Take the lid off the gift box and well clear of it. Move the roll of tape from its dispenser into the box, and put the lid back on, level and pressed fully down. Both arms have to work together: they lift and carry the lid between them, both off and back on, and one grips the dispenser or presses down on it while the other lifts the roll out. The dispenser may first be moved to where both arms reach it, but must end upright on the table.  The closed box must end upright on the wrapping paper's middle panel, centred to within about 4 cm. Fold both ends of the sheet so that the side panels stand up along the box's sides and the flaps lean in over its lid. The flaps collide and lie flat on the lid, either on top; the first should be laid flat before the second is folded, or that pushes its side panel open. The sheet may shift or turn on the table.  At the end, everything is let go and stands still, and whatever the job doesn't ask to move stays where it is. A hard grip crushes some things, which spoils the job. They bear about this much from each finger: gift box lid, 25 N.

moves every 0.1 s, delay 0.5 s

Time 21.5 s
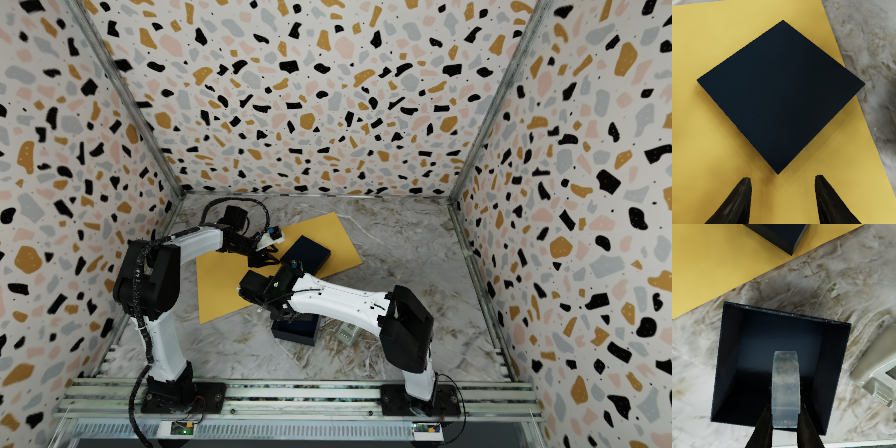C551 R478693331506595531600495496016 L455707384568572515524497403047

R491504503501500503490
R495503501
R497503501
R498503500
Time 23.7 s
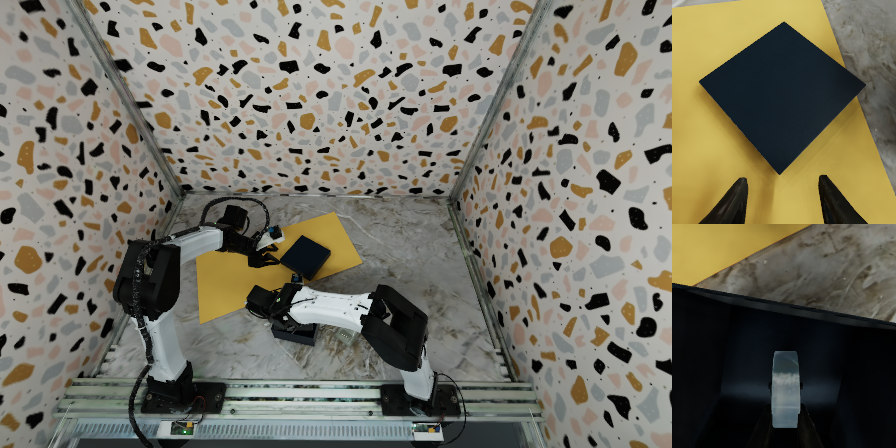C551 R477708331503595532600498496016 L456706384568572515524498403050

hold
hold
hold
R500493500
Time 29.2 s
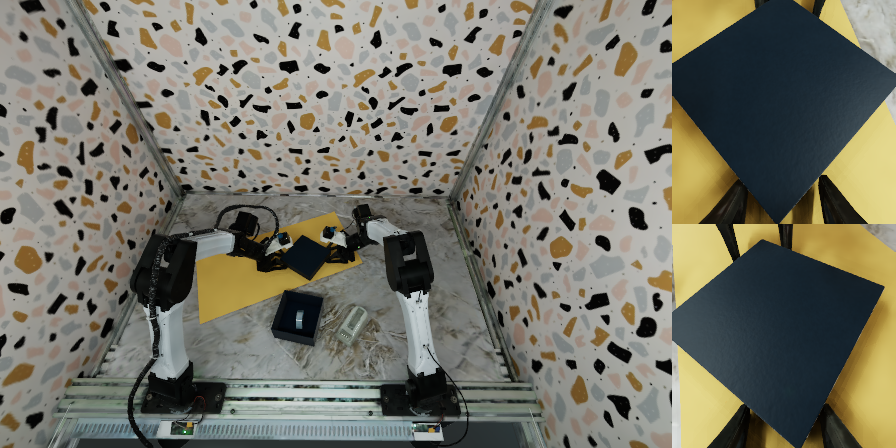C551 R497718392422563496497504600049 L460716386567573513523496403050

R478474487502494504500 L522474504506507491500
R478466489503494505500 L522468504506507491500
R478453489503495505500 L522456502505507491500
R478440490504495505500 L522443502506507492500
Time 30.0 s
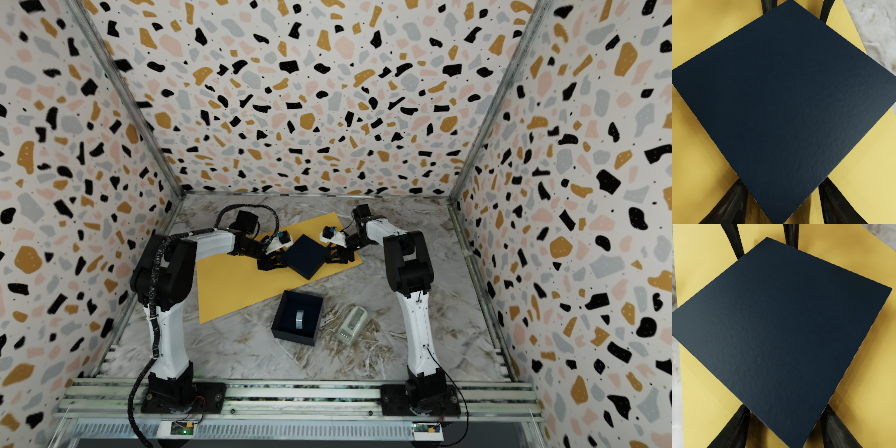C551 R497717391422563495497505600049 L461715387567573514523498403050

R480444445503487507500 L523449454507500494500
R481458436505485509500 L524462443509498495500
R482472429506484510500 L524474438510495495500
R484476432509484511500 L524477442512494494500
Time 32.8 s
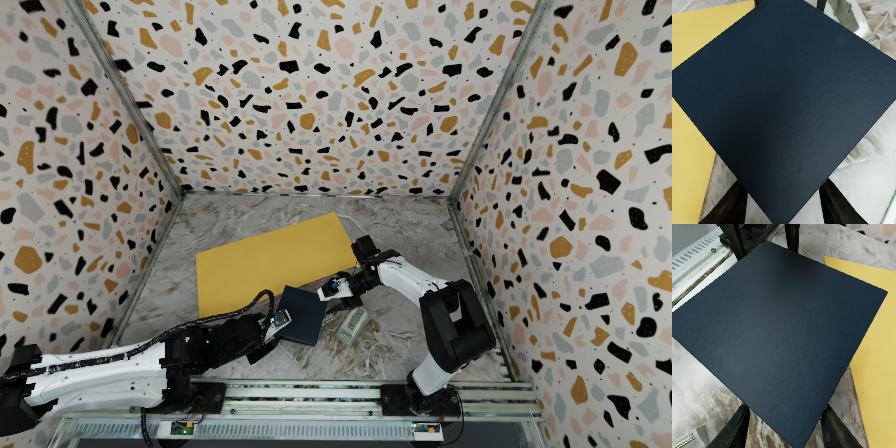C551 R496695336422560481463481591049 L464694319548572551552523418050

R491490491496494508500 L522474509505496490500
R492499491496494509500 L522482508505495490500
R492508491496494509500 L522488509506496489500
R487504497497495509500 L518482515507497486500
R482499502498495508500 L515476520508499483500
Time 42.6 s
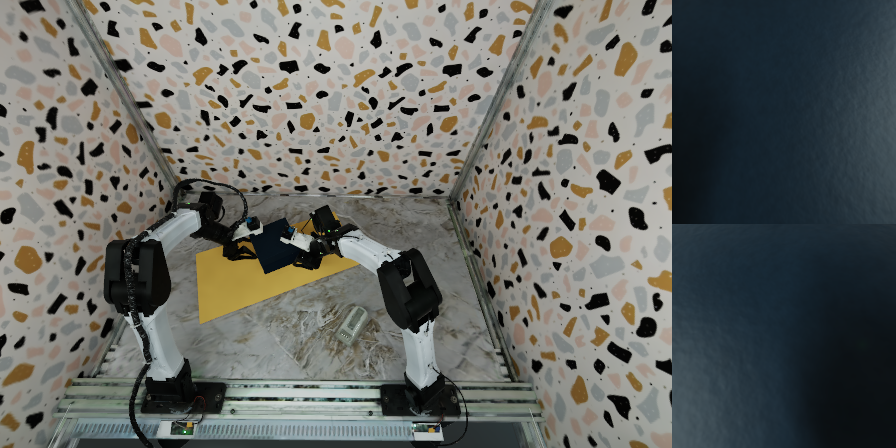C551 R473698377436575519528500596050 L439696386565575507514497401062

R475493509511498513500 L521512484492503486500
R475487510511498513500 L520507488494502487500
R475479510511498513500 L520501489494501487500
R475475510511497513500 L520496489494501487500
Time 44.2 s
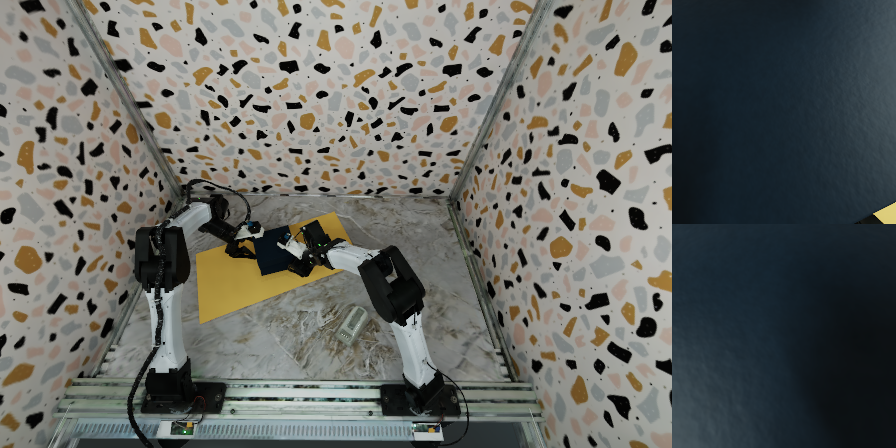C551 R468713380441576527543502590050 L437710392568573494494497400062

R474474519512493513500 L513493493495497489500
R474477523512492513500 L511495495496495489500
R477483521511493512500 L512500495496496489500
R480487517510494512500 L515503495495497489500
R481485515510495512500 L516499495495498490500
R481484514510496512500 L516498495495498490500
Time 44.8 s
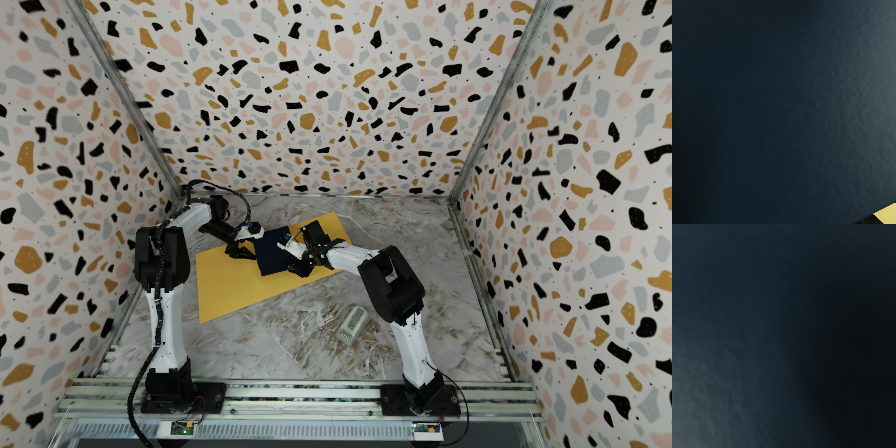C551 R468713380441576526543502590050 L437711392568573494494497400062

R481483514510496511500 L516498495495499490500
R481483513510496511500 L516497494495499490500
R481483513510496511500 L517497494495499491500
R481483513510496511500 L516497494495499491500
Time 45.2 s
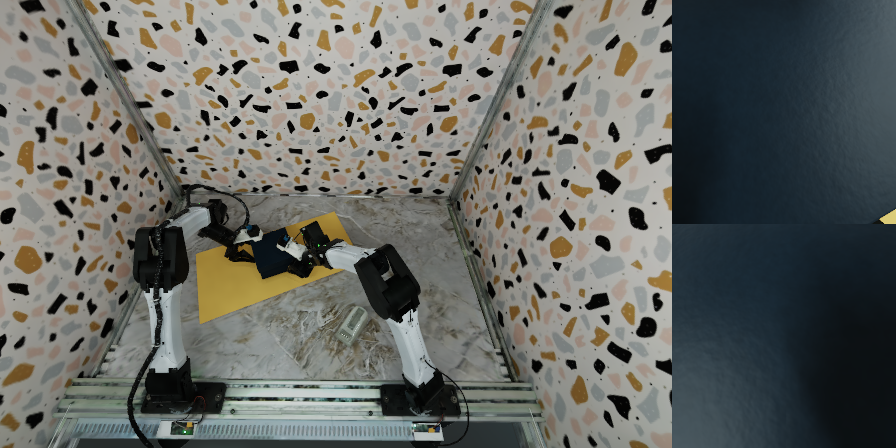C551 R467716381439576524540503592050 L435714392568573495497496400063

R481483513510497511500 L516497494495499491500
R481483513510497511500 L516497494495499491500
R481483513510497511500 L517497494495499491500
R481483513510497510500 L516497494495499491500
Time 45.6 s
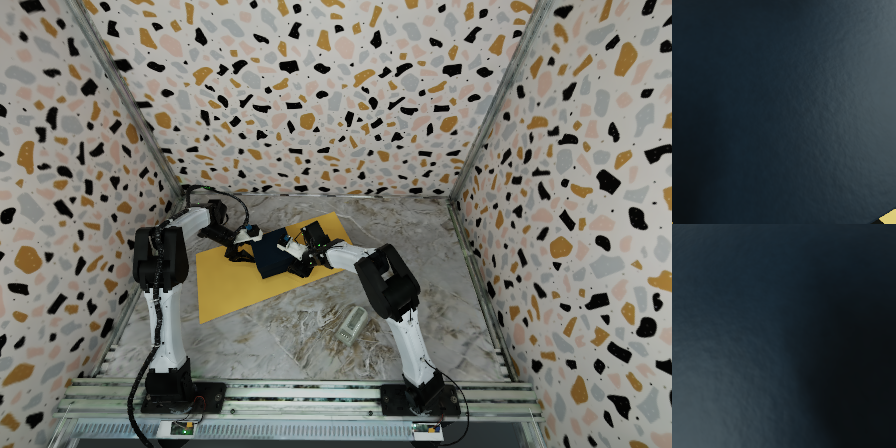C551 R467716382439575524539503592050 L435714392569572496498496400063

R493496510505499505500 L505501501498498495500
R505509506501501500500 L494504508501497500500
R510510504500502498500 L488502512503496502500
R515511502499503497500 L482500516505496504500
R520511500499503497500 L478499517505497504500
R525510498499503497500 L475498516504497503500
R520500500501502499500 L477498512502497502500
R518495500501502500500 L482500505
R513474503502502501500 L489499500498499500500
R507452507503501502500 L493497499
R500427514504501502500 L493495499498500499500
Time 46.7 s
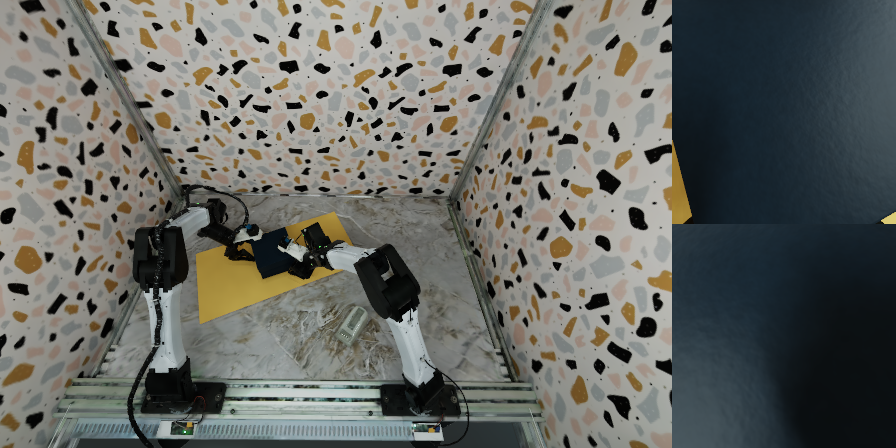C551 R468718381439576523539503592050 L434714394568573498498500400063

R492406522506501503500 L494493498497500498500
R484416530506502503500 L494492499497499498500
R483440531503502501500 L495492498497499497500
R489478523 L495493498497499497500
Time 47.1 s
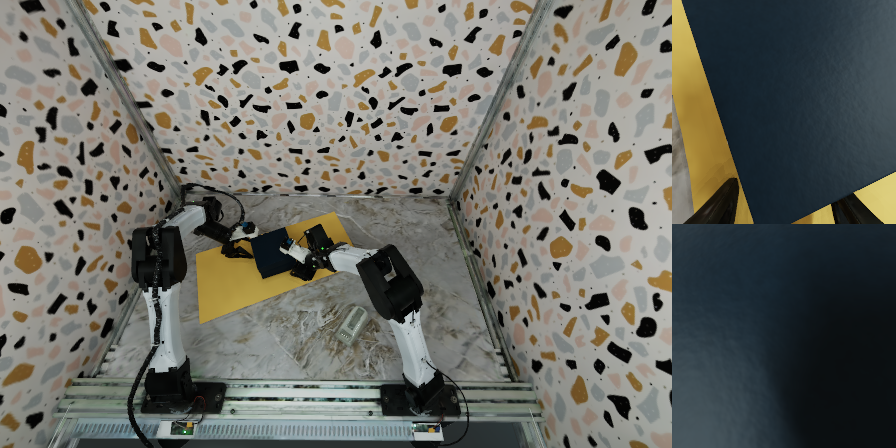C551 R470717379439576522538504592050 L431714396568573500499501400063

R494515515496502496500 L495494499498499497500
R504534505493502494500 L495495500498498497500
R506525504495503495500 L495495500498498497500
R506505507500503499500 L495495501499498497500
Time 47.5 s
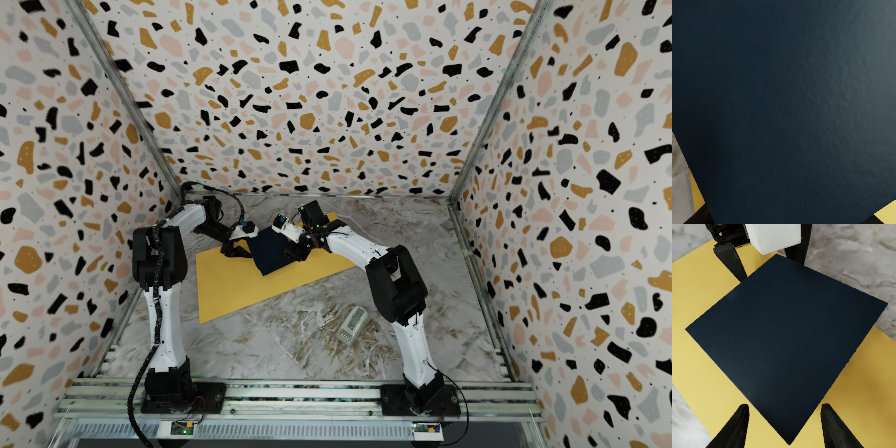C551 R464692386435571526538500593050 L431713396568573498498500400063

R505494509502503501500 L495496501499498497500
R504494510503503501500 L495497502
R504493510503503501500 L496498501
R504494509503503501500 L499498501
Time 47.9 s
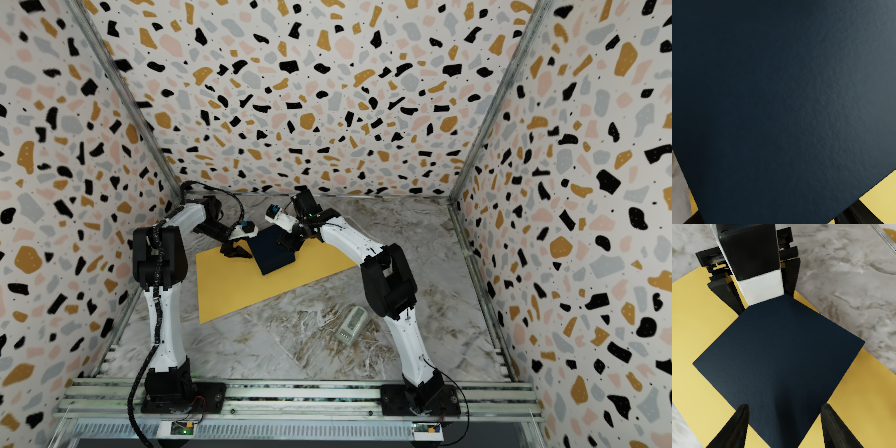C551 R460692390436573524537502593050 L431713395568573497497499400063

R503494508502503501500
R503495507502502500500
R503496505
R503496505
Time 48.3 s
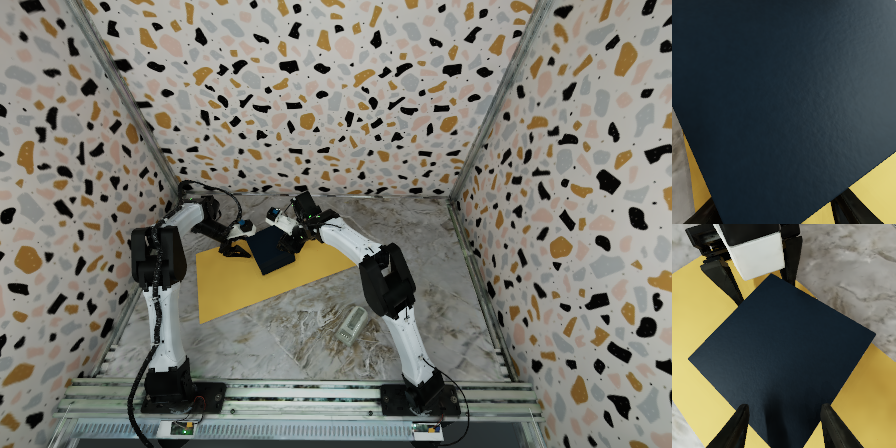C551 R460694389437574523537503593050 L430712395570572498499498400063

R502496504
R501496502
R500497500
hold
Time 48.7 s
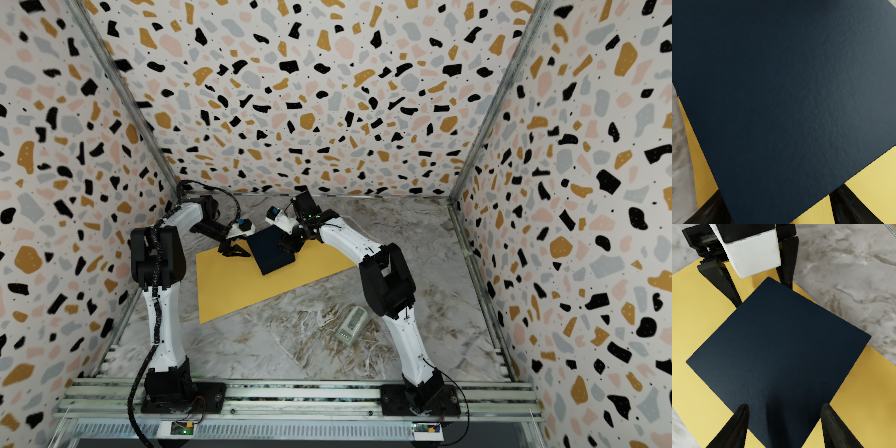C551 R460693390437574524538502592050 L430711396570571498499498400063

hold
hold
hold
R500503499
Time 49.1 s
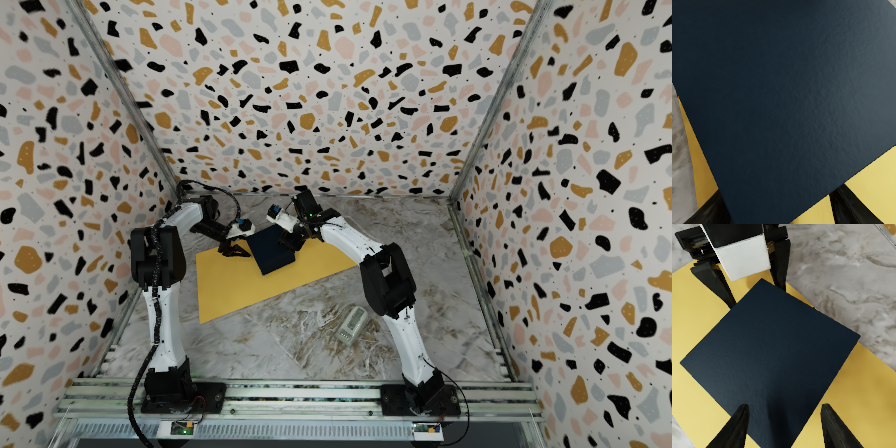C551 R461693391437573526539501592050 L430711396570571498499498400063

R500507499
R500512499
R500517499
R500523498
R501526497
R507539492495500495500
R513552486490501491500
R518560481486502487500
R523569476483502484500
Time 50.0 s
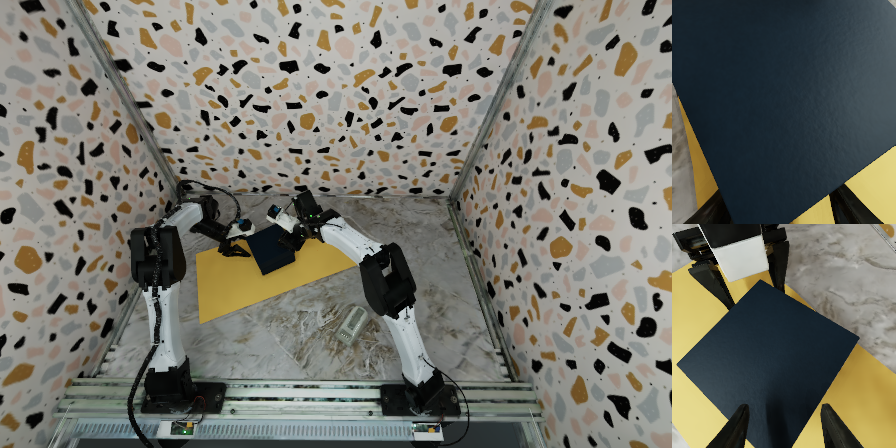C551 R461693392437573527539500592050 L430711396570571498499498400063

R520562478485501486500
R519560479485501487500
R518560478485501487500
R518560478485501487500
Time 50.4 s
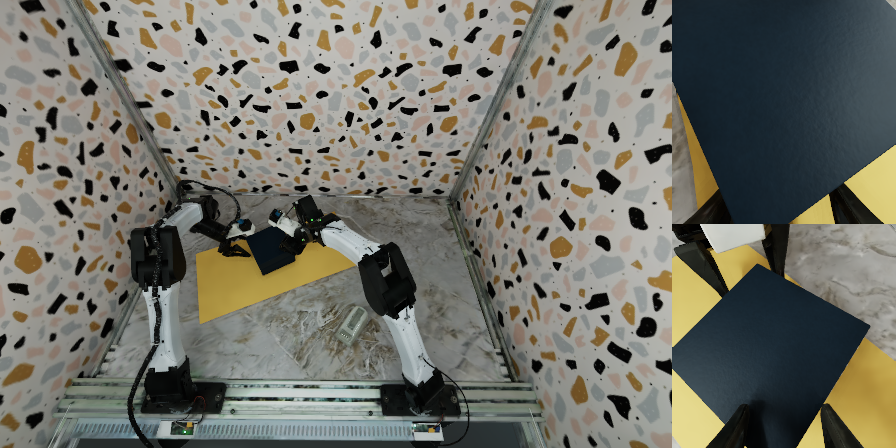C551 R462698391438574526540501592050 L430711396570571498499498400063

R518560478485501487500
R518560478485501487500
R518560478485501487500
R518559478485501487500
R512540485490501491500
R506520493495500495500
R503509496497500498500
R500498500500500500500
R501492500 L501501502
R501485500 L501501504
R501482500 L503501508
R501481499 L504500510
R502485497 L505500510
R503489496 L507500508
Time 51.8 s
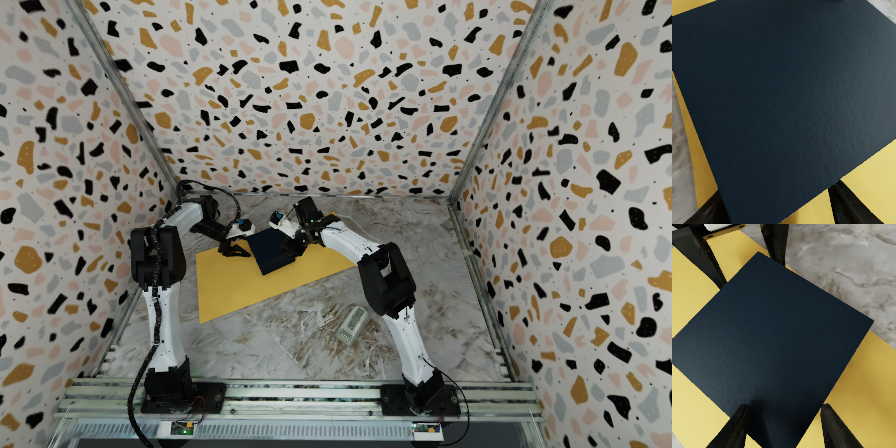C551 R463699390439575525540501592050 L430711396570571498499498400063

R503494496 L507500504496500500500
R503496496 L507500502496500500500
R502496497 L506500499496500500500
R502495498 L505500496497500500500
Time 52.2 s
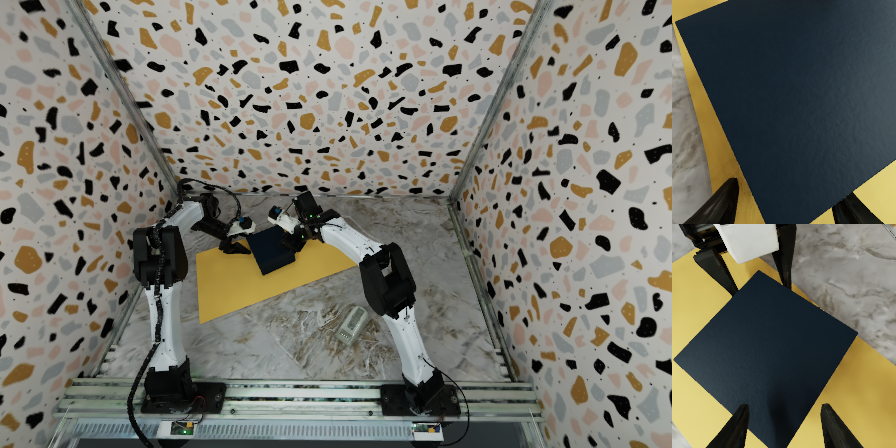C551 R462694392439575526540501592050 L430712400570571500499500400063

R501495498 L504500496
R501494499 L504501496
R501494499 L504501495
R500494499 L504501495
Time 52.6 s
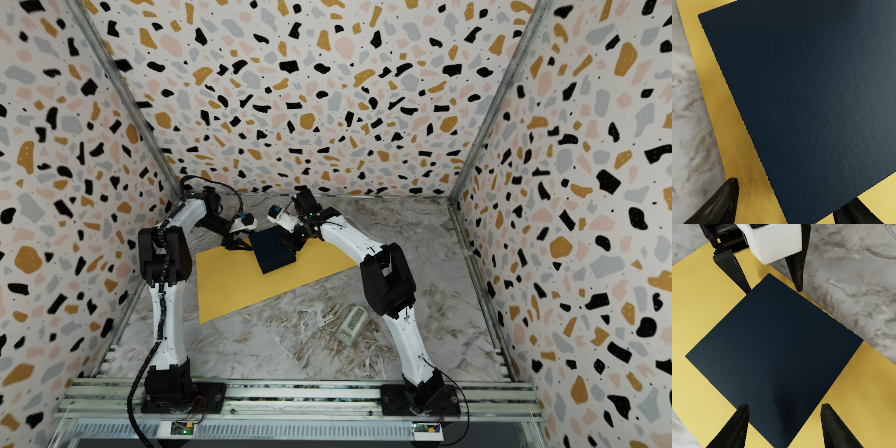C551 R462693391440575525540501591050 L431711403570571500499500400063

R500496500 L504501496
L503501496
L501500496
R500503500 L500500497
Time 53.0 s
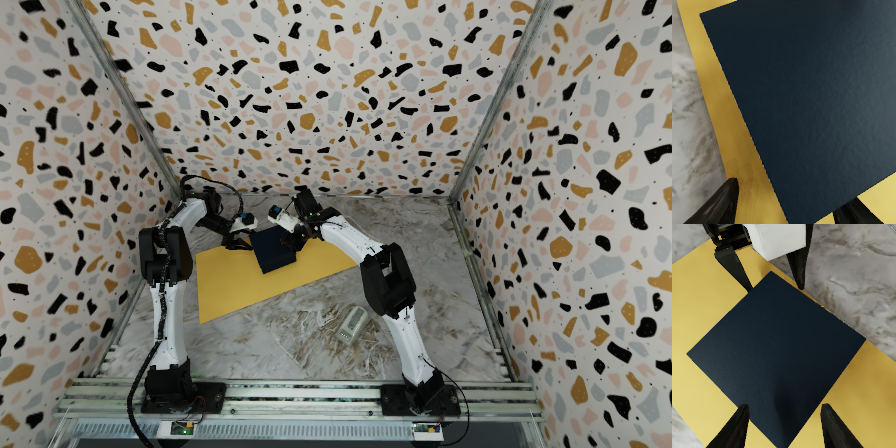C551 R462693391440576525540502591050 L431711403570571499499500400063

R500502500
R500502500 L499498500
R500503500 L499498501
R500502500 L499498501
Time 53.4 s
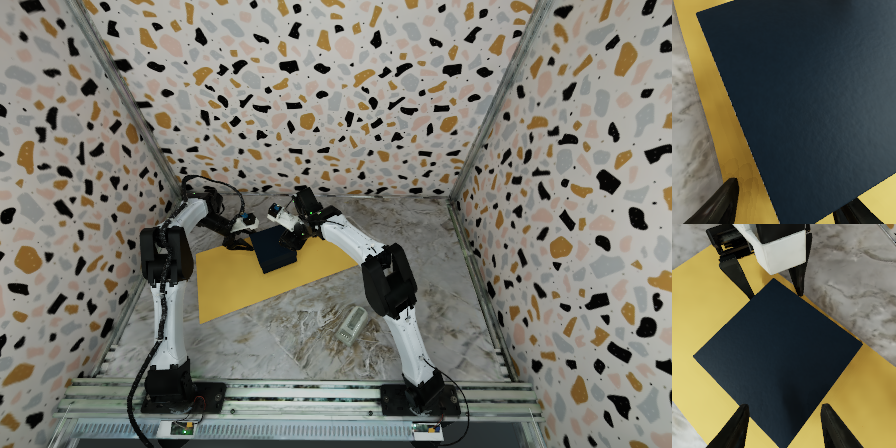C551 R463691391440575526540501591050 L432712402570571498499499400063

R500502500 L499498501
R500502500 L499498501
R500502500 L499497501
R500502500 L499498501
R500502500 L499498501
R500502500 L499498501
L499498501
L499498501
L499498501
L500498501
L500498501
R500502500500500500520 L493498499500500500508
R500502500500500499520 L487498498501500500508
R503502501499501499511 L485492498
R505503501499502499500 L483487499
R511505503498505499500 L476480496499491501500
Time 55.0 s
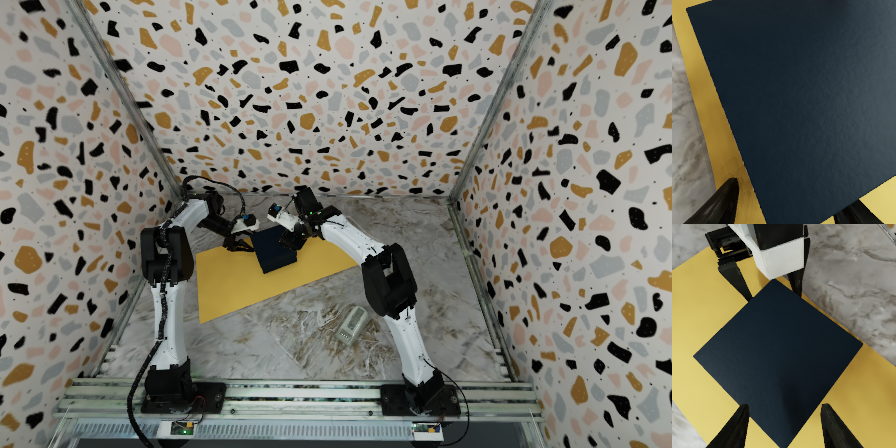C551 R463691391440575526540501591050 L432712401570571497499497400063

R518507504496508499500 L471475493498482501500
R528510506495513498500 L468478485495470502500
R534507509495516498500 L467481486496461503500
R539501511495518499500 L468487485496455504500
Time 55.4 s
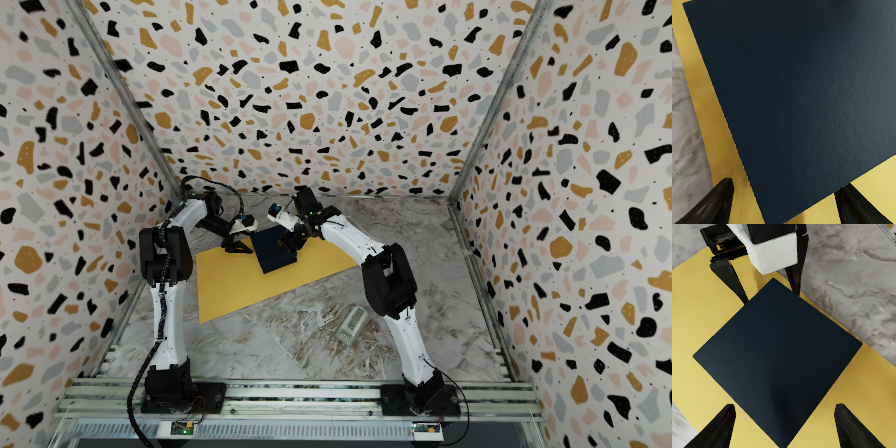C551 R463691391440576526541501591069 L430712401570571497499496400070

R540497513496520499500 L468492488497453505500
R542498513496521499500 L466495487497451505500
R543501512495521499500 L464497486497450505500
R543504511494521498500 L463498484497449505500
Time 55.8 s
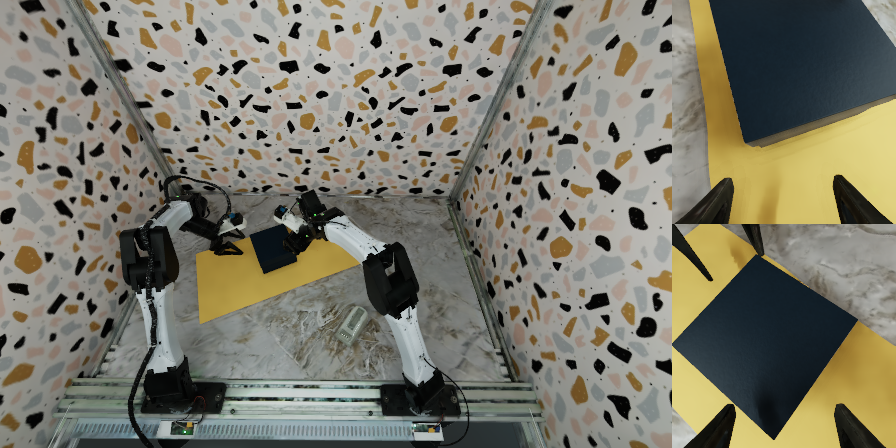C551 R468696392444579526547504588069 L422706394570572504517489402070

R543507511494521498500 L462498483497449505500
R542511510493522498500 L463499482497449506500
R542515507492523497500 L463501480496448505500
R538520506492524497500 L464504480496448505500
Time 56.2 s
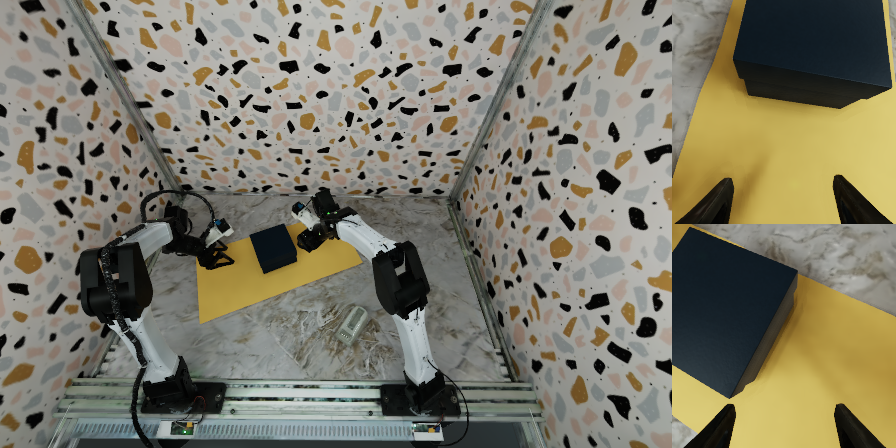C551 R481697395452582532563507577069 L415704381559576525557482420070

R535526504491524497500 L465506481495447505500
R526531501492520497500 L468507484495447506500
R519534501494516497500 L470507486495447506500
R511535500495510498500 L476516493497458505500
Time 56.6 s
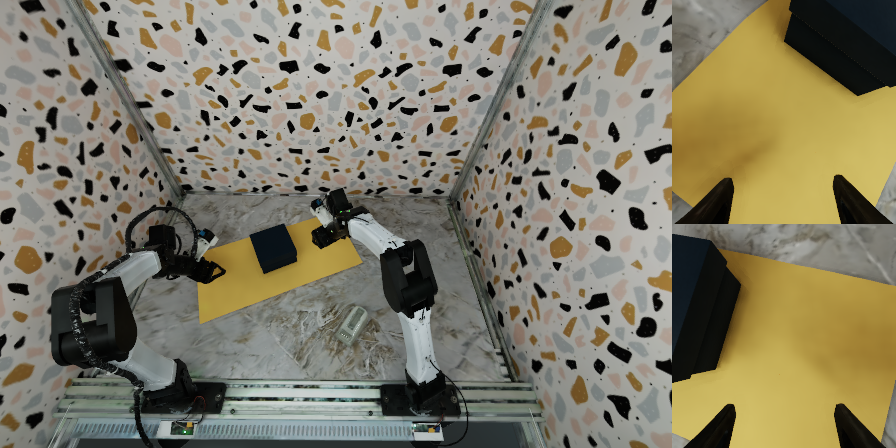C551 R494700400461585536578510562069 L407704369539582541588480456070

R507537499496507498500 L479525498499468504500
R505535499497504499500 L483528503501480504500
R504532498497503499500 L488527507503488504500
R503527499498502499500 L491519511505493504500
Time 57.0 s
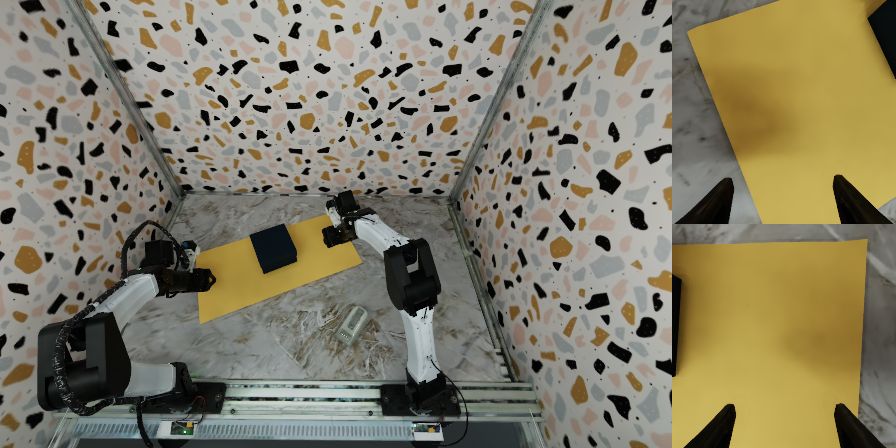C551 R503705401471588538589511544069 L400706360513588546598483504070

R503523500 L492513513506496504500
R507529492494502497500 L494509509504497503500
R510536485490502495500 L496509502500498503500
R516550471484502492500 L498515491495498502500
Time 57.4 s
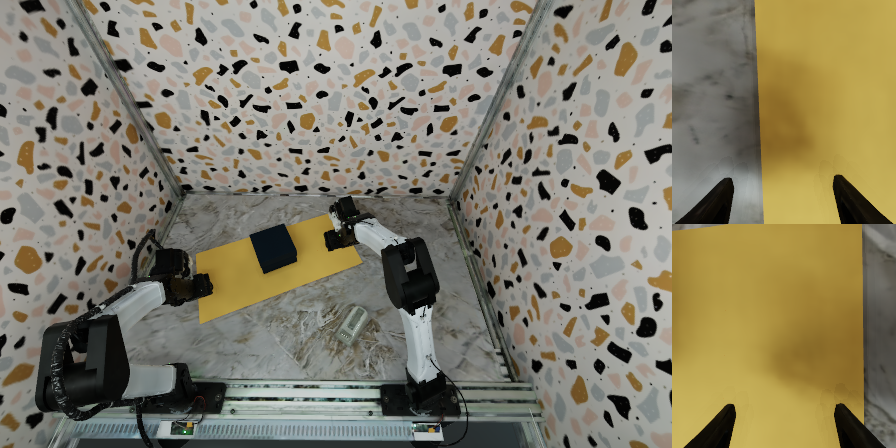C551 R504711401473588538592511538069 L396714355499591541594486532070

R522561460478502489500 L500521482491498501500
R520552464481502490500 L500521483491498501500
R518547468483502491500 L499521483491498500500
R518546468483502491500 L499520483491498500500
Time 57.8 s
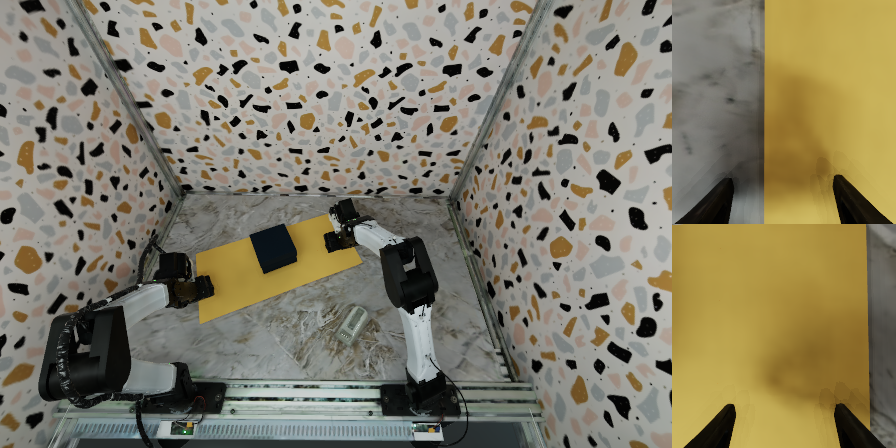C551 R504713402473588538592511538069 L395717357497590543593486535070

R518546468483502491500 L500520483491498500500
R518546468483502491500 L500520484492499500500
R518546468483502491500 L500520484492498500500
R518546468483502491500 L500520484492498501500
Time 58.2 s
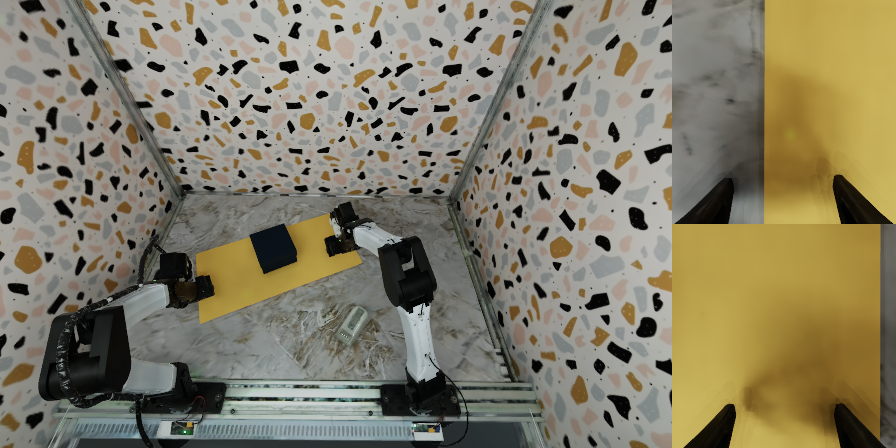C551 R505717400475590535592511538069 L395718357496590543593487535070

R517546468483502491500 L500520483491499501500
R518546468483502491500 L499520483491498500500
R518546468483502491500 L510516490494499499500
R518546468483502491500 L520511498498501498500
R518546468483502491500 L524511500
R518546468483502491500 L523511500497500498500
R517546468483502491500 L519509504499500497500
R518546468483502491500 L519506507501500495500
R518546468483502491500 L517505508501501494500
R518546468483502491500 L517504509502502494500
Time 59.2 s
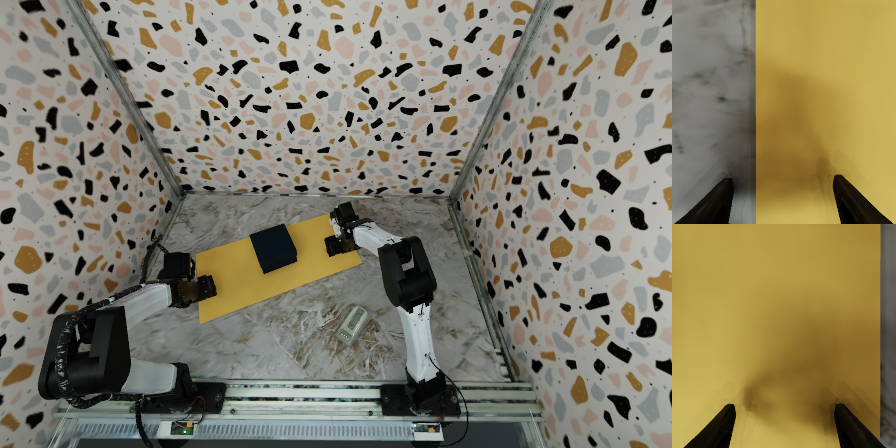C551 R505717400475590535592511538069 L398718357496590543593488534070

R518546468483502491500 L516492513505503494500
R517546468483502491500 L515480517508503495500
R517546468483502491500 L516470516508503495500
R517546468483502492500 L516460516508503494500
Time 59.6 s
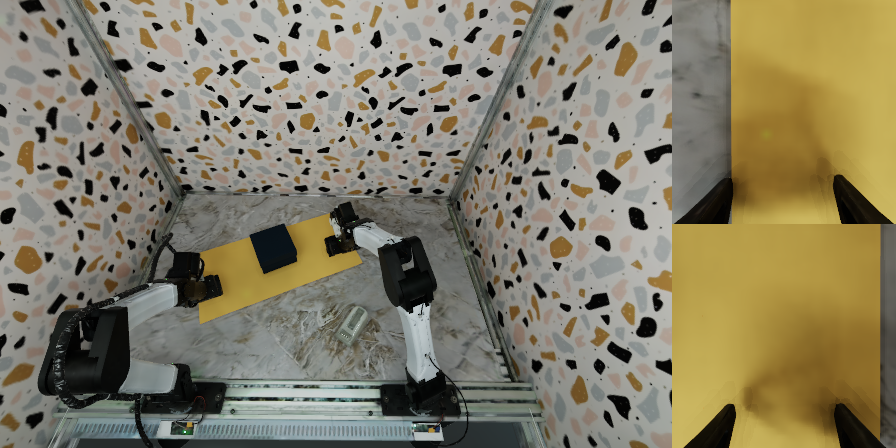C551 R505717400475590535592511538069 L401718358494590543593489535070

R517546468483502492500 L520452516508503492500
R517546468483502492500 L523449514508503490500
R516546468483502492500 L528448514508502489500
R516545468483501492500 L531449515508502489500
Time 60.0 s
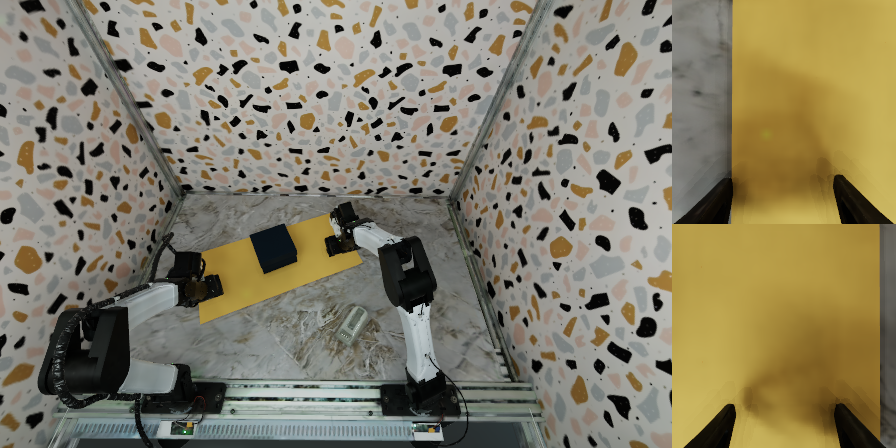C551 R505717400475590535592511537069 L401717357494590543593489536070

R516545468483501492500 L536451518507501489500
R516545468483501492500 L539454520507500489500
R516545468483501492500 L544459524507499488500
R516545468483501492500 L548464526508499487500
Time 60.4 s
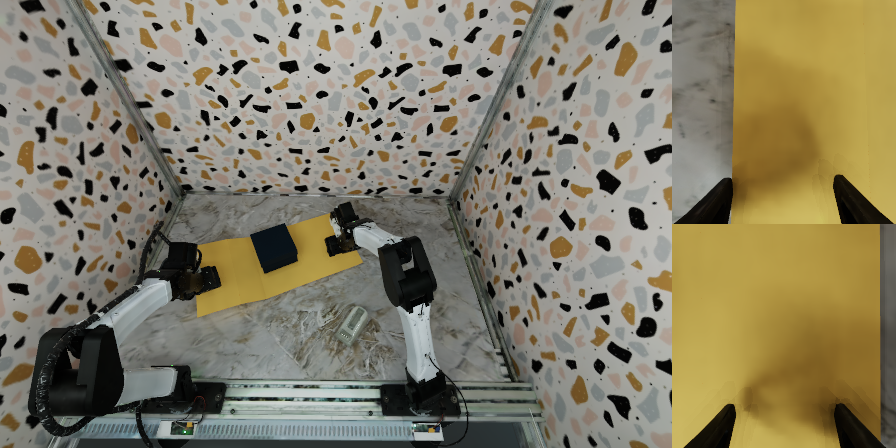C551 R506717400476590536592510537069 L403704359496589546592486536070

R516545468483501492500 L554469529508500486500
R516545468483501492500 L550473527507498488500
R516545468483501492500 L547474529506495491500
R516545468483501492500 L549476530506495494500
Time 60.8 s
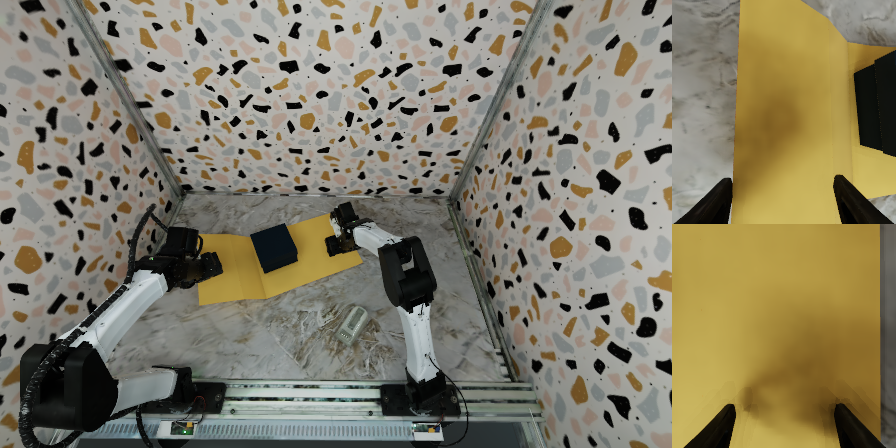C551 R506717400476590536592510537069 L409689361498587550591481537071

R516545468483501492500 L542481530507494493500
R516545468483501492500 L532486528508494491500
R516545468483501492500 L524488528509493488500
R516545468483501492500 L525486531511494486500
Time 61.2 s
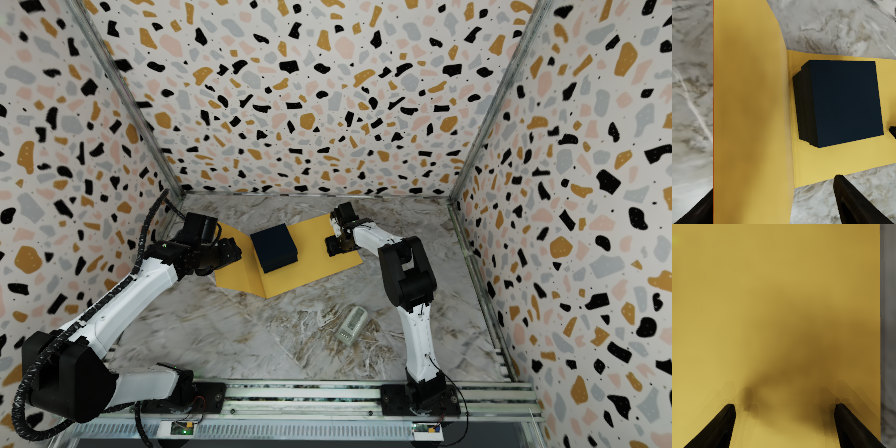C551 R506717400476590536592510537069 L427680367511583554589467532071

R516545468483501492500 L530486533512496485500
R516545468483501492500 L533487534513497484500
R516545468483501492500 L534492534513498484500
R516545468483501493500 L533497535513498483500
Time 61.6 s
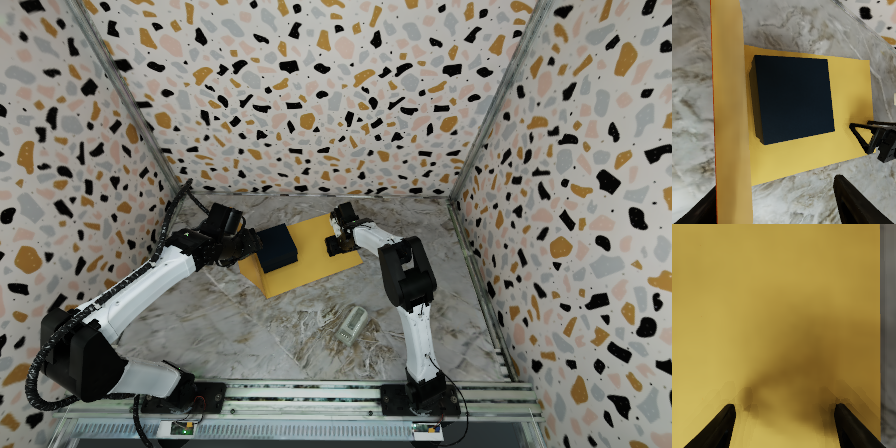C551 R506717400476590536592510537069 L441676371517581556586460532071

R516545468483501492500 L532510536512498484500
R516545468483501492500 L530520536511498485500
R510530479488501495500 L523529531509499488500
R504515489494500498500 L516533525509499491500
